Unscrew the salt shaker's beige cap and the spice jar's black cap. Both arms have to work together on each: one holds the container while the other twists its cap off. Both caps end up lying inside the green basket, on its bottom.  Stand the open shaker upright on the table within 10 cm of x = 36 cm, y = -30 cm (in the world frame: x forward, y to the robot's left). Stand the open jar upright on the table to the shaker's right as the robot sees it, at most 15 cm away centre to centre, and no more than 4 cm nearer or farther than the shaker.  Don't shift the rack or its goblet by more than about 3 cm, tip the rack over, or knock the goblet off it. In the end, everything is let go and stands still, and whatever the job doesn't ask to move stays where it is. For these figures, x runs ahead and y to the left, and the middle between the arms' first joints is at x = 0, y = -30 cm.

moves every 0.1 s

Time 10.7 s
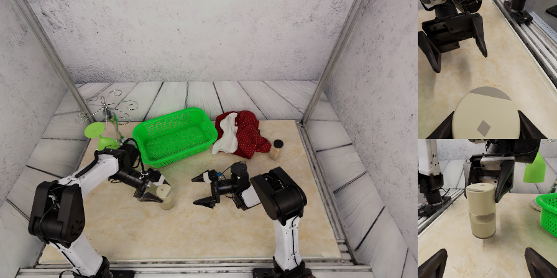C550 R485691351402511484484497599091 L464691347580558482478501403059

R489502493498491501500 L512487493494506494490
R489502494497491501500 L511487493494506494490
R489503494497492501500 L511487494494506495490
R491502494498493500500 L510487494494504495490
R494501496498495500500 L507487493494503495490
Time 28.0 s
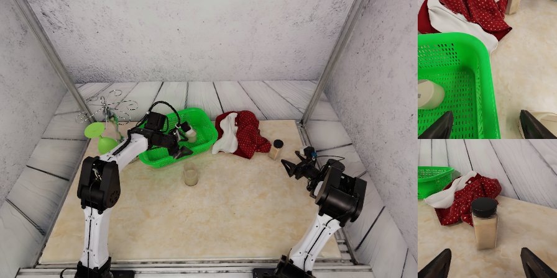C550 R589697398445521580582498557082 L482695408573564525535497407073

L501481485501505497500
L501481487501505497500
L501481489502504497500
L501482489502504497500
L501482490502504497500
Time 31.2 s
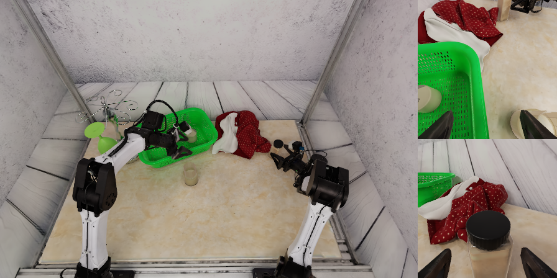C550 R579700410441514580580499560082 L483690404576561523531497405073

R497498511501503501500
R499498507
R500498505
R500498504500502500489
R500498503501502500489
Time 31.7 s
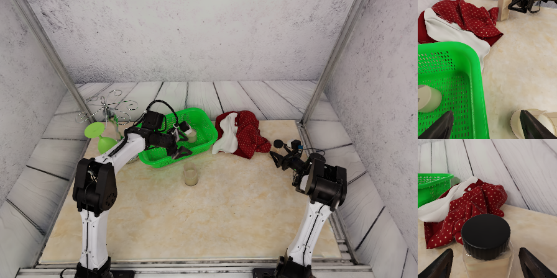C550 R579700412442514580581500559075 L483690404576561523531497405073

R500498503501502500493
R500498502
R499498502
hold
R500499500500500500491
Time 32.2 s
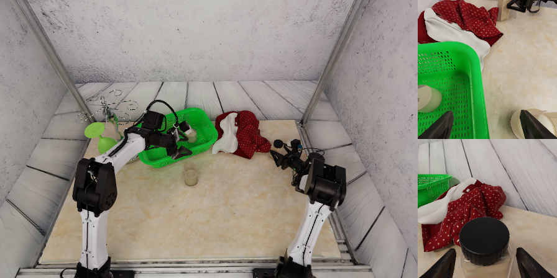C550 R579700412443513581582499558069 L483690404576561523531497405073

R500500500500500500491
R500500499500500500495
hold
hold
hold
R500500499500500500460
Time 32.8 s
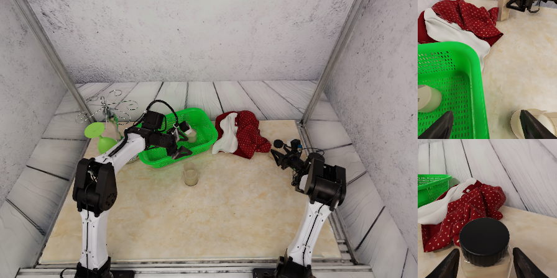C550 R579700412443513581582499558054 L483690404576561523531497405073

R500501499500500500460
R500501499500500500460
R501501499500500500460
R500501499500500500460
R500501499500500500460
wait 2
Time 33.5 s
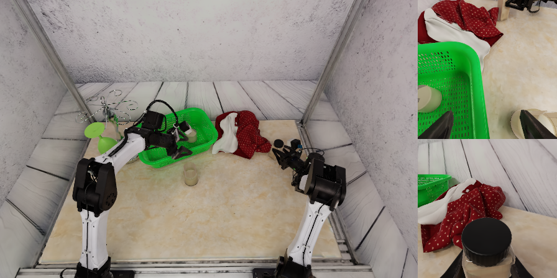C550 R579700412443513581582499557043 L483690404576561523531497405073

R498491495499498500490 L500497491500504500500
R495481490499496500490 L500495483500508499500
R487477477499491500490 L501494477500510499500
R479474467500486500490 L501492472500512498500
R476471464502484499490 L501490470500512497500
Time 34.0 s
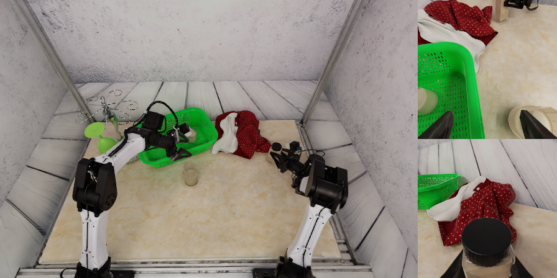C550 R574699406437515576578504563043 L483691401577561519526498403073

R474472464505482498490 L501488468499512497500
R473474463506481498490 L501485467499512497500
R470478461506480498490 L501481468500512497500
R477481471505485498490 L501481472500510497500
R473481474505485498490 L501482471500510496500
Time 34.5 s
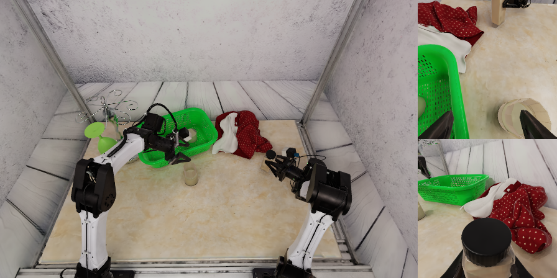C550 R565696393424514564565504576043 L483691395578561511516497401073

R468481475505484498490 L500482470500510496500
R462482471505481498490 L500482468500511496500
R468483477505484499490 L500483472499509496500
R466484479505484499490 L501483471499509496500
R463485479504484499490 L500484469499510496500
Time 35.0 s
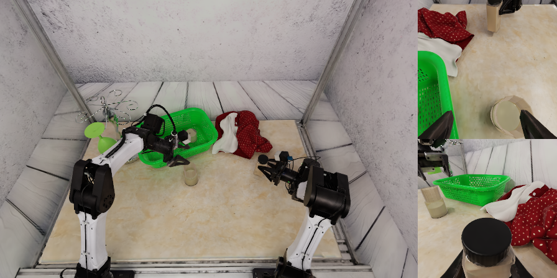C550 R555695385416514552553503585043 L483689390580560505508498400073

R455485477504482500490 L500483466499511496500
R465483481504486500490 L500483470498509496500
R466485481504486500490 L500483469498509496500
R465485482504486500490 L500483468498510496500
R458484480504484500490 L500481465498511496500
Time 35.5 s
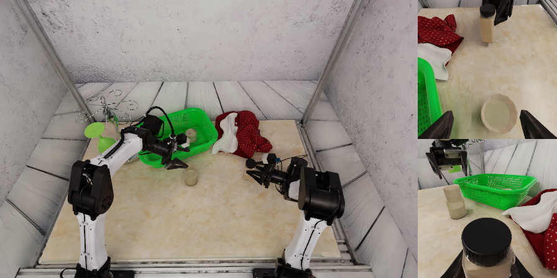C550 R541694380408514538538503592043 L483688384581559499500498400073

R465485483504486500490 L501482469498509496500
R467486482504486501490 L501480469498510496500
R466486481504486501490 L501479468499510496500
R460486478504484501490 L501478466499511496500
R467486481504486501490 L502478471499509495500
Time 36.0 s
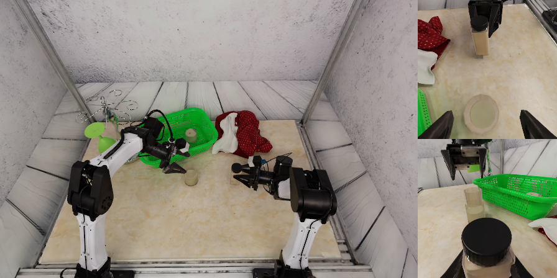C550 R526694374404514522523502597043 L483687378580559491491496400073

R468486480504486501490 L502476471499509495500
R468486479504485502490 L502476471499509495500
R462487475503483502490 L502475469499510495500
R470486479504486502490 L503476473499509495500
R470487479503486502490 L503476472499509494500
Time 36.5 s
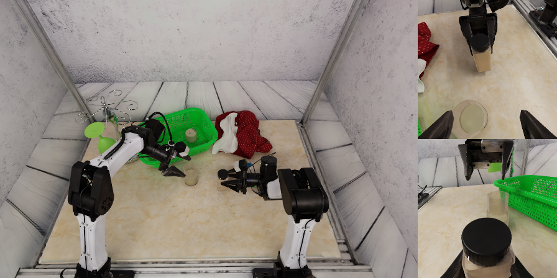C550 R513694367401514507507503600043 L483686373580558484482497402073

R469488479503485502490 L503477472499509494500
R466489477503484502490 L503480470498509495500
R470488481503485502490 L503480473498508495500
R476489485503487502490 L504480475498508495500
R480490488503489502490 L504481478498507495500
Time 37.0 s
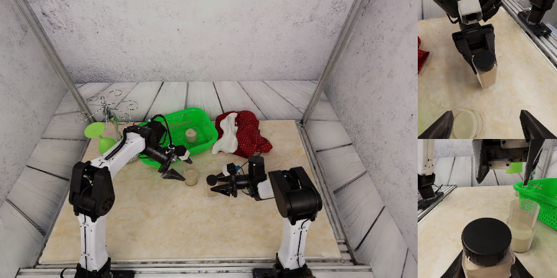C550 R503693360401514493493501600043 L484685368579557478474498403073

R481491489502490502490 L504482479498506495500
R481493488501490502490 L504485479496505496500
R484493490501491502490 L503487480496505496500
R488494492501492502490 L503487482496504496500
R490493493501493502490 L502487483496504496500
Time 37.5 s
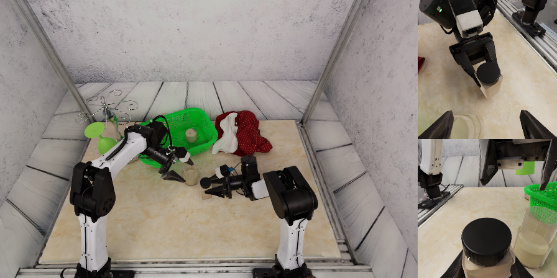C550 R497693357402514486486500599043 L485684365579557475470500405073

R490493494500493502490 L502487484496503496500
R490493493500493502490 L503488484495503496500
R489493493500493502490 L503489484495503496500
R492493494500494502490 L503489484495503497500
R495493496500495502490 L502489485495502497500
